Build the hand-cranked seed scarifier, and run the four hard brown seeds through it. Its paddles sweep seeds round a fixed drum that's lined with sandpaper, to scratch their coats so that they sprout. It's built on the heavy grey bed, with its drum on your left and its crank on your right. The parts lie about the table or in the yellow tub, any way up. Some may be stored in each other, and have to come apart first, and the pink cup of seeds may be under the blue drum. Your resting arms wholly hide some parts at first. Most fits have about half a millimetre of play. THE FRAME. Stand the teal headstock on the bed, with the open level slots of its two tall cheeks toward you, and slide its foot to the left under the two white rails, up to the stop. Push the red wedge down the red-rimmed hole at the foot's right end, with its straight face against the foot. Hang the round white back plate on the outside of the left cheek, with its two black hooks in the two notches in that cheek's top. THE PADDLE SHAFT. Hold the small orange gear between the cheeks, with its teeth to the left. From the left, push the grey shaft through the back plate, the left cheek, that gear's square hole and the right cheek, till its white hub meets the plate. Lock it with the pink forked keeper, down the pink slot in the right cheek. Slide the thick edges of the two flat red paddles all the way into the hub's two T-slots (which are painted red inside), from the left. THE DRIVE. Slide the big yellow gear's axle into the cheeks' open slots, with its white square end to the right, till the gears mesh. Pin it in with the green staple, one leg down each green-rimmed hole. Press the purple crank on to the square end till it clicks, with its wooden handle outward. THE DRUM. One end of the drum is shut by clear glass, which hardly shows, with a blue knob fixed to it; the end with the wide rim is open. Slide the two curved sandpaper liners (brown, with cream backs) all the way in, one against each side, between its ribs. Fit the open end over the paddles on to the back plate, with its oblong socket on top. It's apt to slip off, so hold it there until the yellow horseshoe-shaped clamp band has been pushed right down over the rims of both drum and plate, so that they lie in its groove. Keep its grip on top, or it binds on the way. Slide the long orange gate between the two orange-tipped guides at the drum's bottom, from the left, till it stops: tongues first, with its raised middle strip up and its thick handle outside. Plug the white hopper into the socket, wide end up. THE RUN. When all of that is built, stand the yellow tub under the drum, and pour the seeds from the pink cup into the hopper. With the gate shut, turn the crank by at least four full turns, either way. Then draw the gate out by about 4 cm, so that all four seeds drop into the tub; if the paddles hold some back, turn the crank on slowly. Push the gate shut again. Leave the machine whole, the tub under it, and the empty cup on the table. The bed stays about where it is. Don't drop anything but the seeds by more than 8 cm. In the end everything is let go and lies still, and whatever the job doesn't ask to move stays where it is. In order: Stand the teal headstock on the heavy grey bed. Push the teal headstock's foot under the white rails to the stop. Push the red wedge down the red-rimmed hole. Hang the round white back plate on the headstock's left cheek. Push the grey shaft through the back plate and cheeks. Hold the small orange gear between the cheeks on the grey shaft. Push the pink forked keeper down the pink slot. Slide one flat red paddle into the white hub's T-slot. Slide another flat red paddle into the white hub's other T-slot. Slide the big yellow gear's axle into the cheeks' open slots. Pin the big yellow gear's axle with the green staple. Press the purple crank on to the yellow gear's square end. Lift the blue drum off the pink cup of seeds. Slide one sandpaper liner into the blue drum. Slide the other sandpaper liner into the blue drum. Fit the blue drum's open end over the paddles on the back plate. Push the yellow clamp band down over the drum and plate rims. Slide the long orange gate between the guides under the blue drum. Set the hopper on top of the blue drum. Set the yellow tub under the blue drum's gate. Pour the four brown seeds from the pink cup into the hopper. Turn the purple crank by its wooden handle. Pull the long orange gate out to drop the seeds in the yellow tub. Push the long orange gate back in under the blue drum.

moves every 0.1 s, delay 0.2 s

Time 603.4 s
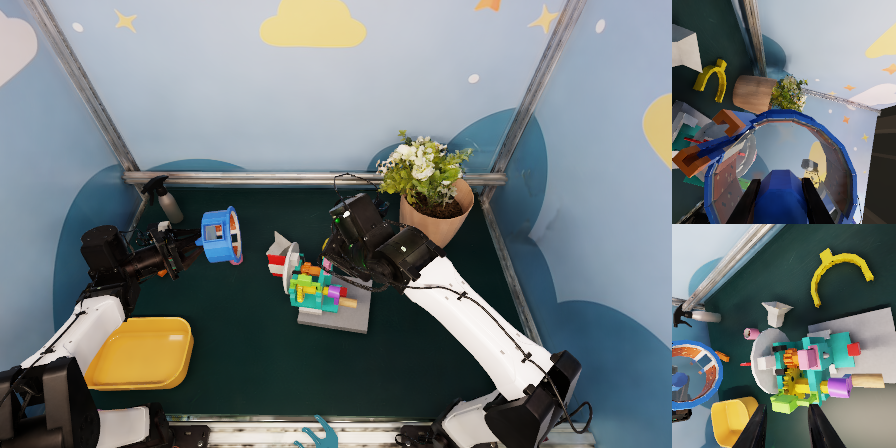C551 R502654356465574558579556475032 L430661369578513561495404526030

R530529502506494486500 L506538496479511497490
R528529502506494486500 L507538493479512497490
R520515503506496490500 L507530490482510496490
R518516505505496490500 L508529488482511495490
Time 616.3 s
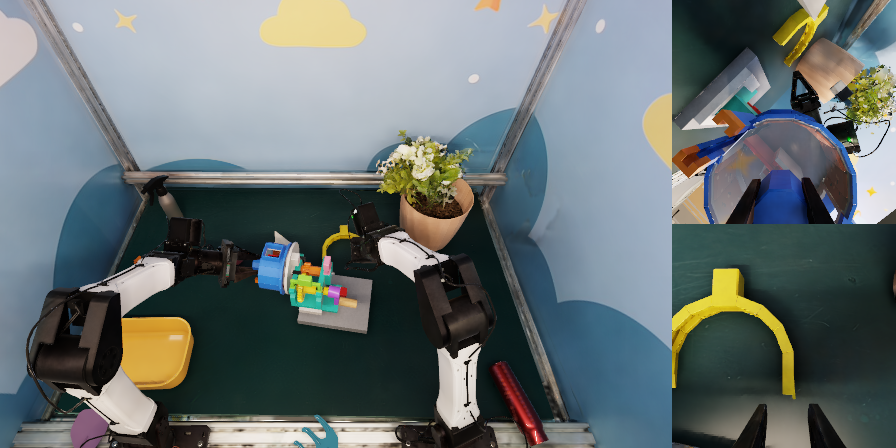C551 R525713396498586552600500503031 L457688369590539522514429569030

hold
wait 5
L499498501
L498497501
L498498501
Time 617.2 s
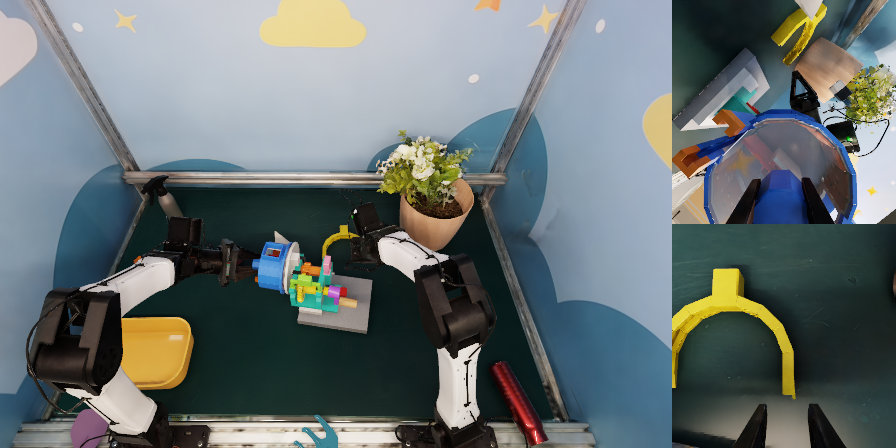C551 R525713396498586552600500503031 L457688370590539522514429569030

hold
hold
hold
hold
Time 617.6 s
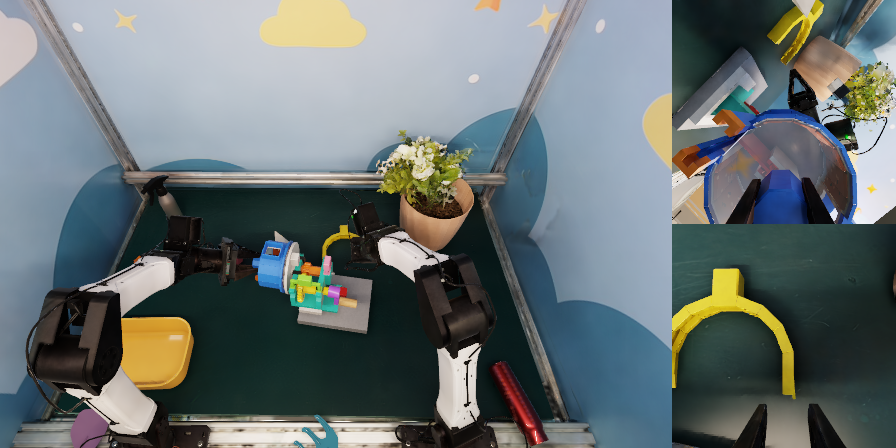C551 R525713396498586552600500503031 L457687370590538522514428568030

hold
hold
hold
L501501500
L502502500
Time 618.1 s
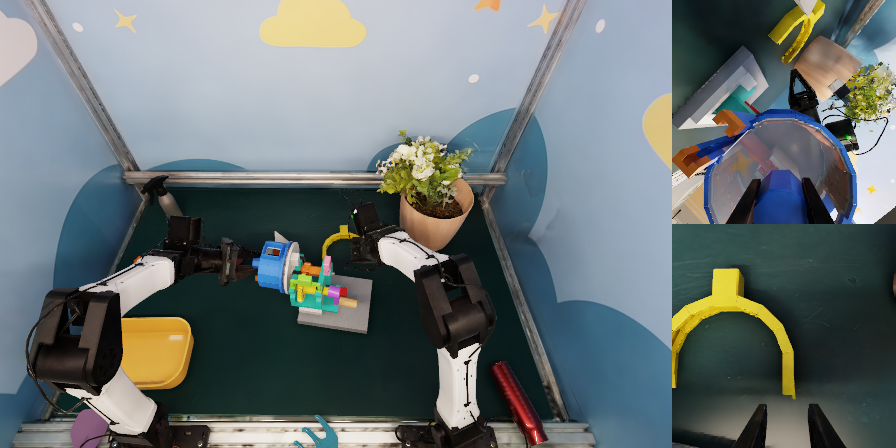C551 R525713396498586552600500503031 L457687370590538522514429569030

L503502500499500499490
L503503500
L503503500499500498490
L503504500
L504504499
L505505499499500497490
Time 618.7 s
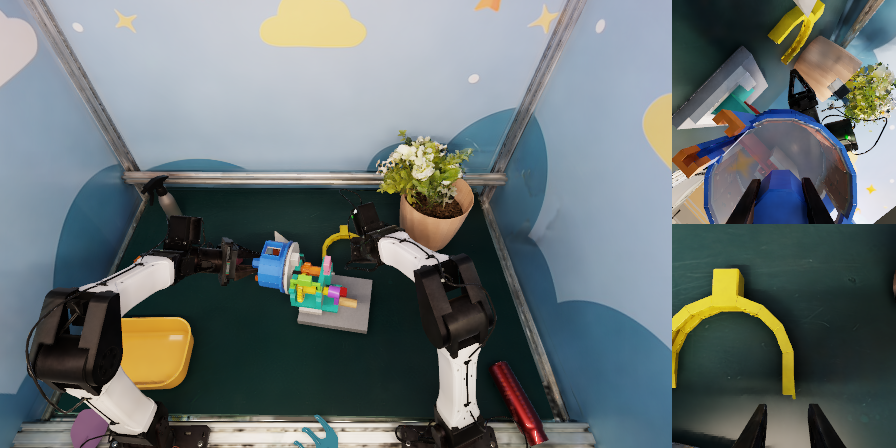C551 R525713396498586552600500503031 L457687370590538522514429569030

L506505499
L506504498
L507504497
L508504497
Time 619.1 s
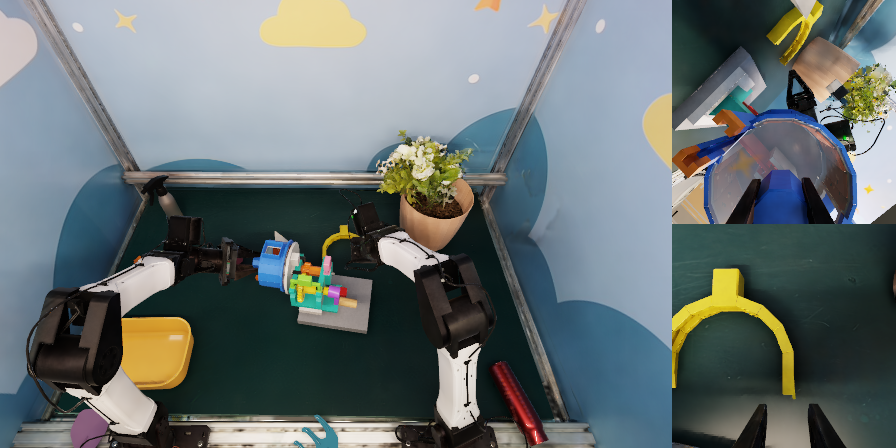C551 R525713396498586552600500503031 L458687370590537522512429569030

L508504497
L507504497
L507504496
L507504496
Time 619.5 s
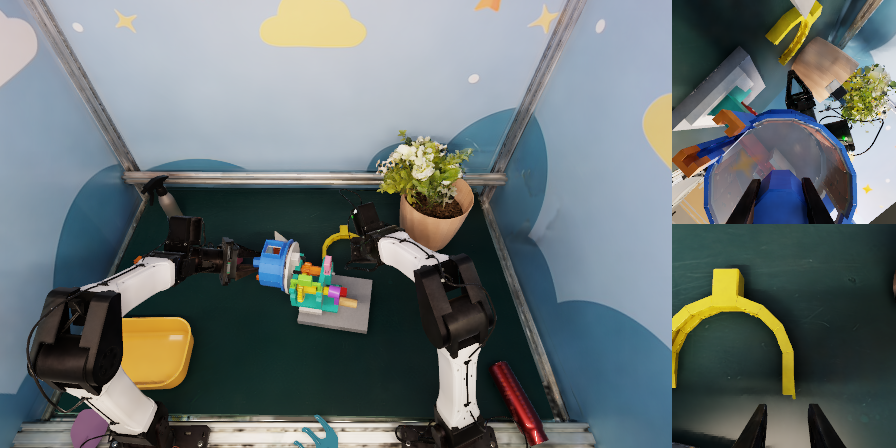C551 R525713396498586552600500503031 L458687371590537523512429569030

L507504497
L500500500500500500490
hold
L499500500
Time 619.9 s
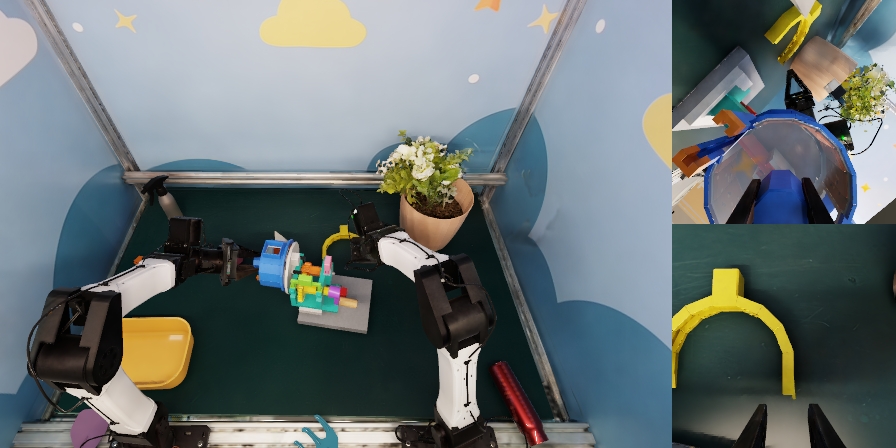C551 R525713396498586552600500503031 L458687370591536523511428569030

hold
L499501499
L498501498
L497502498
L497502497
L498503496
L498503496
L498503496
L499503496
L499503496
L499503496
L499502496
L499502497
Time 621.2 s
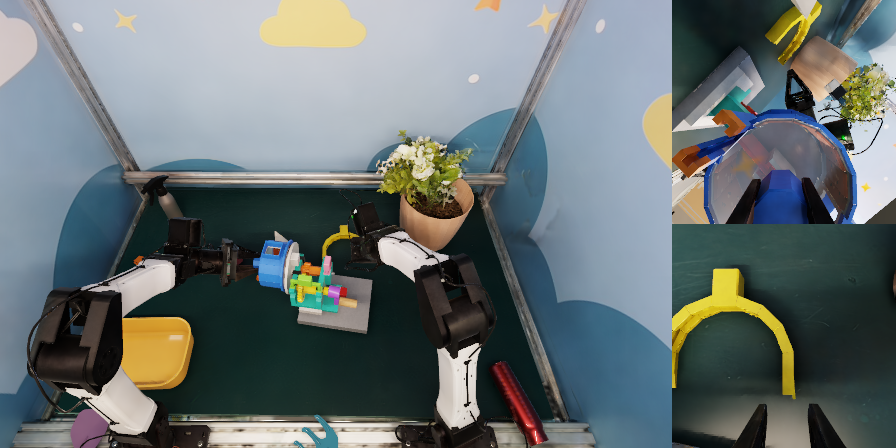C551 R525713396498586552600500503031 L458687370591536523511428569030

L499501498
L499500500
hold
hold
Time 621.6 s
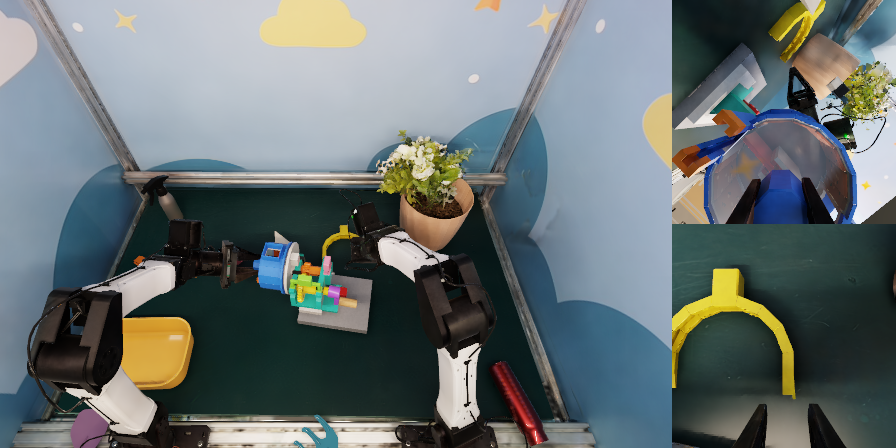C551 R525713396498586552600500503031 L458688369591535522511429569030

L500500501
L501499501
L502499501
L503499501
L504500501
L504500501
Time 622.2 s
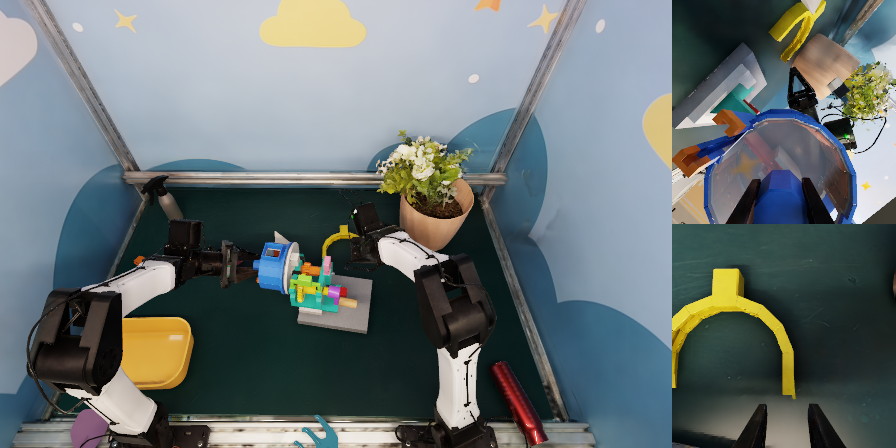C551 R525713396498586552600500503031 L458688369591535522511429569030

L505500501
L505500501
L506500501
L506500500
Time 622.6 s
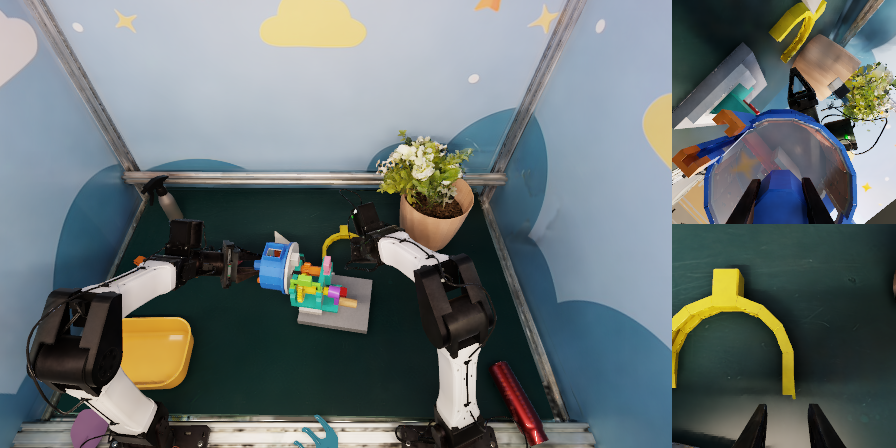C551 R525713396498586552600500503031 L458688369591536522511429569030

L505500500
L504500500
L504500501
L504500501
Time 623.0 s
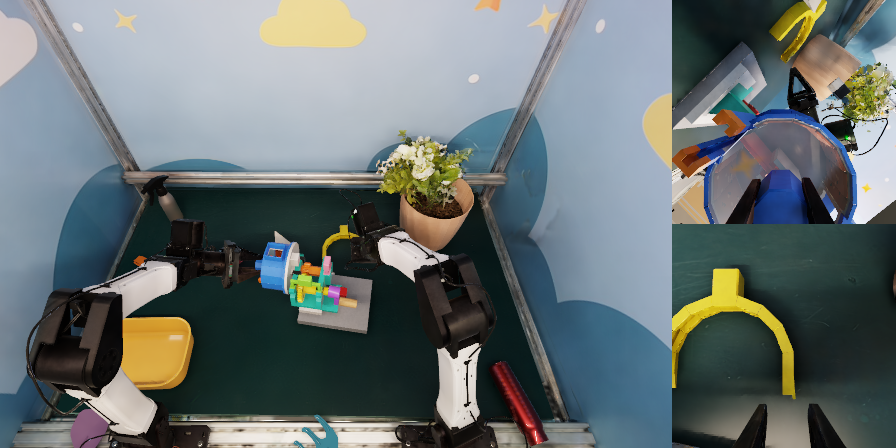C551 R525713396498586552600500503031 L459688369591536522511429570030

L503500501
L503500501
L500500500500500500490
hold
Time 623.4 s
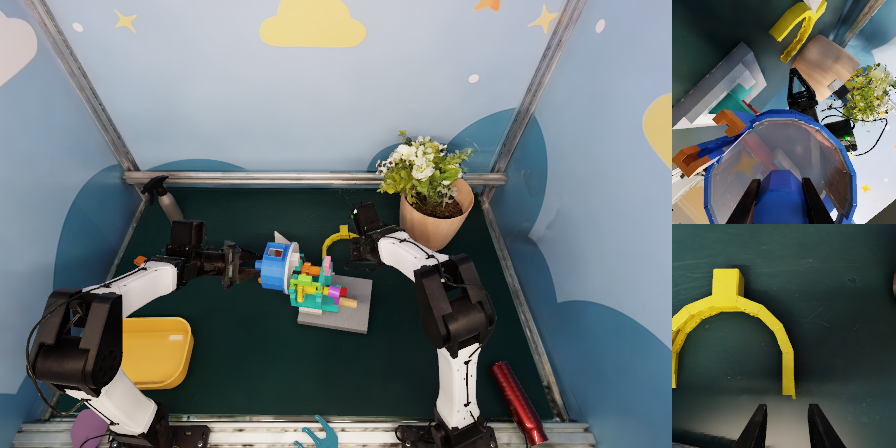C551 R525713396498586552600500503031 L459688369591536523511429570030

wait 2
R500508505
R499515509
R499515509
R499521510
R499521510
R499520511
R499517511
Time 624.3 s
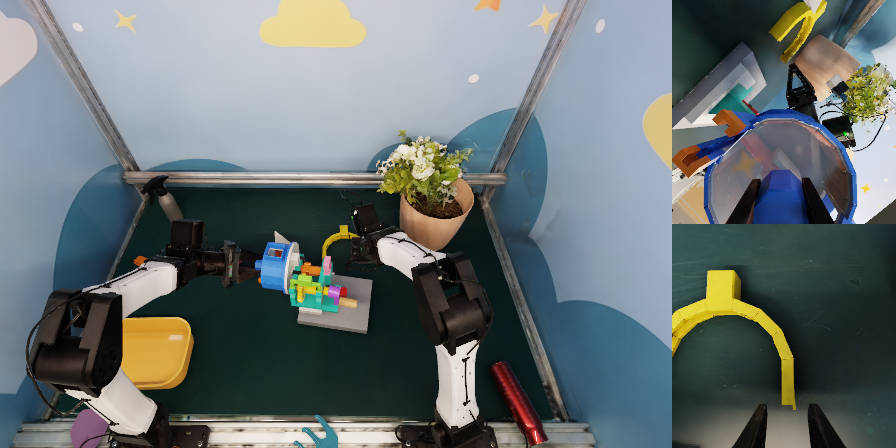C551 R525716398498585552600501502031 L459688369591536523511429570030

R498512511
R497510511
R497510511
R498512510
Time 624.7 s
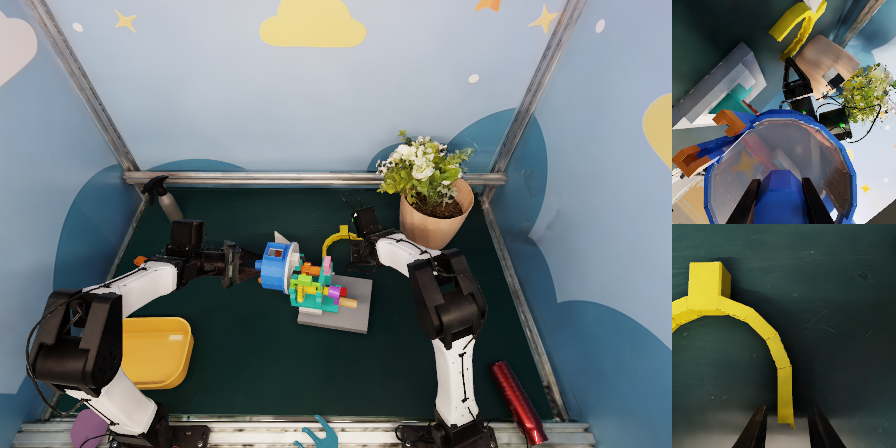C551 R525719399499586551600500502031 L459688369591536523511429570030

R498514509
R499513508
R498509507
R498507506
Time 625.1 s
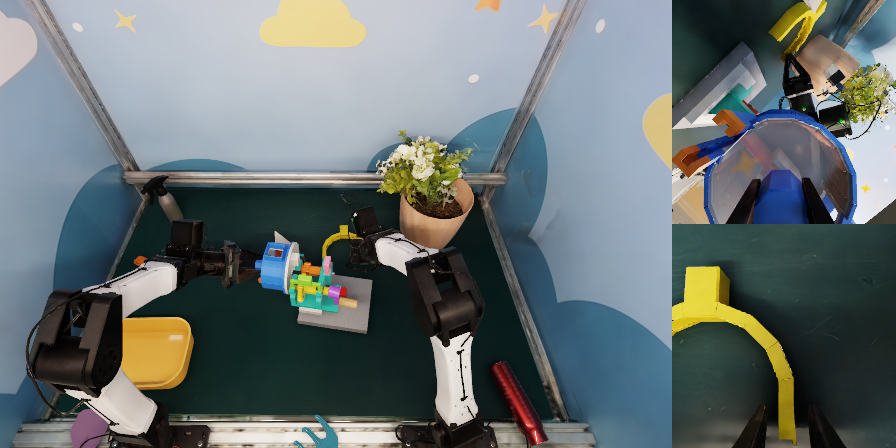C551 R525721401498586552600501502031 L459688369591536523511429570030

R498506505
R498506505
R499506505
R499506503
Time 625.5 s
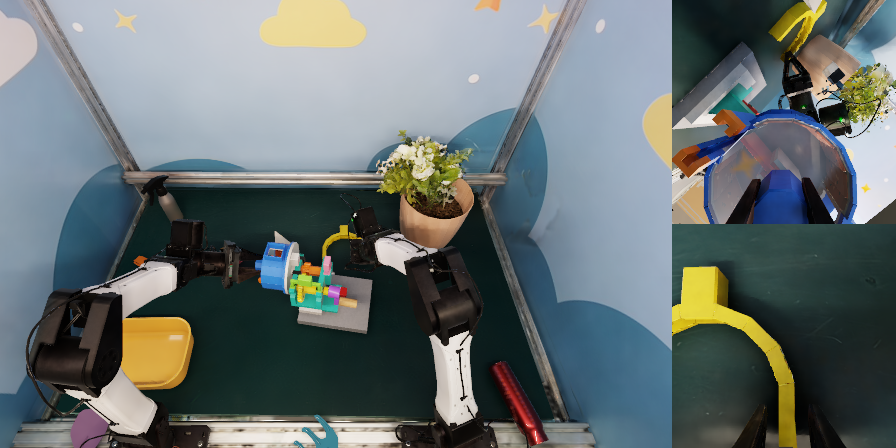C551 R525722401498585552600501502031 L459688369591536523511429570030

R500504501
R500502500
hold
hold
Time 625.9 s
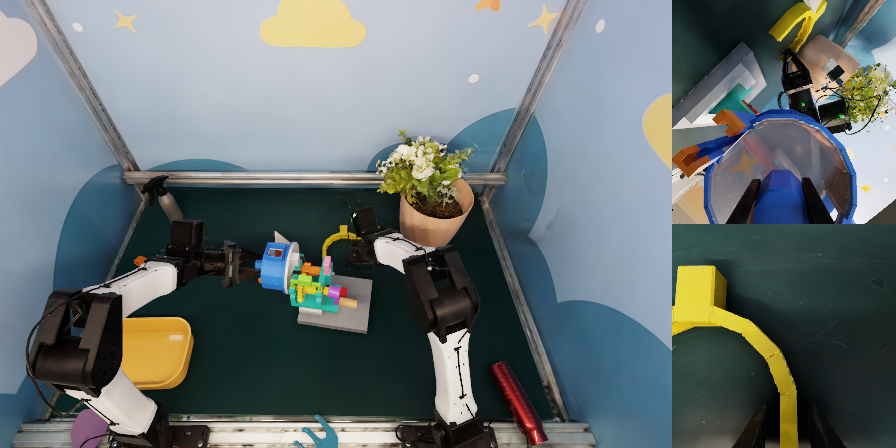C551 R525723402498586552600500503031 L459688369591536523511429570030

R500500501500500500469
R500500500500500500469
R500500500500500500487
R500500500500500500491
